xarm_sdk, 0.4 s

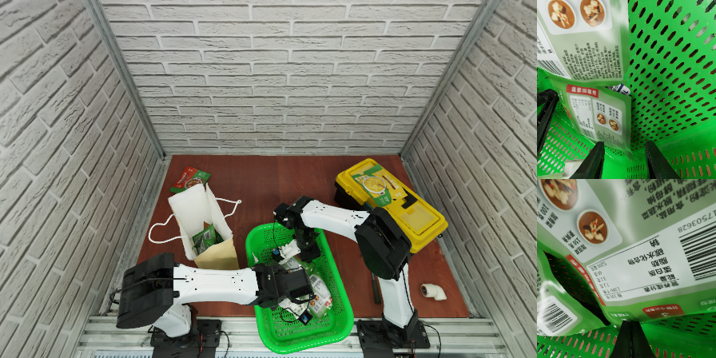R 216 -74 33, -21 -19 -96, 94 21 -25, 0. L 122 21 63, 38 -19 -90, -62 68 -40, 35. Camera -121 59 883, 63 1 -78, 1 -100 0
right.set_servo_cartesian([216.2, -73.9, 32.6, -165.3, 7.6, 104.8])
right.set_gripper_position(0)
left.set_servo_cartesian([121.7, 21.0, 62.7, -156.1, 8.3, -134.1])
left.set_gripper_position(340)

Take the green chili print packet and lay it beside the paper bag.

right.set_servo_cartesian([207.5, -87.0, 22.9, -162.0, 9.8, 106.3])
left.set_servo_cartesian([129.3, 19.9, 44.9, -156.4, 11.5, -135.6])
left.set_gripper_position(342)
